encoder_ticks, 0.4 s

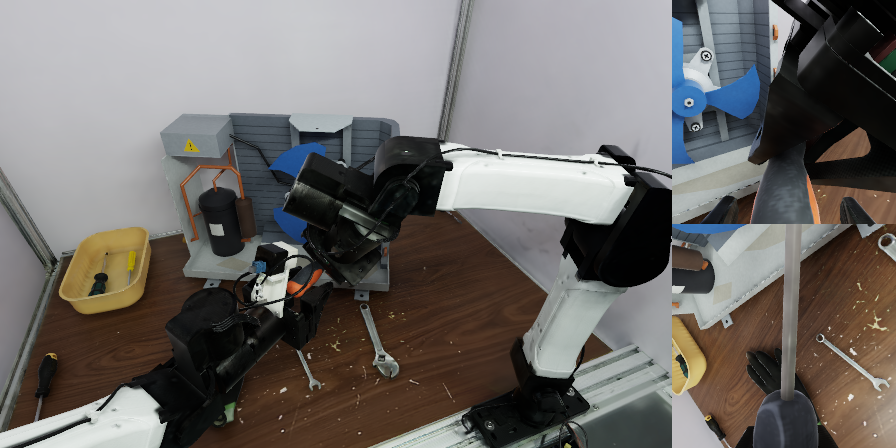R joints 64 90 92 -66 28 115, 227 -16 260, 57 13 -81, -66 -50 -55, 23. L joints -55 57 21 36 -1 0, 203 17 246, 58 -82 -3, -82 -58 0, 56. Camera -191 114 657, 76 -27 -59, -34 -94 0
2779,3068,3099,1296,2362,3356,23,1422,2702,2288,2462,2035,2048,56

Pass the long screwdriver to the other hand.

2778,3067,3099,1296,2362,3356,0,1426,2710,2300,2480,2039,2049,56
